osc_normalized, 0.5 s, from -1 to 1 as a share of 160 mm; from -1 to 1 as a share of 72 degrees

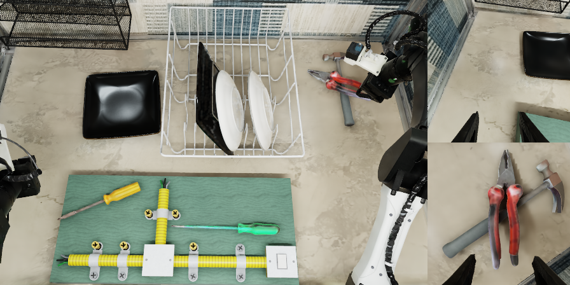R 539 -437 88, 32 18 -93, 81 -56 18, 64. L 296 364 175, 74 13 -66, 17 -99 1, 44. Camera 14 -6 881, 42 -3 -91, -3 -100 2

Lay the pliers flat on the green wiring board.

[0.001, 0.001, -0.014, 0.001, -0.004, 0.001, -0.38, 0.000, 0.000, 0.000, 0.000, 0.000, 0.000, 0.05]
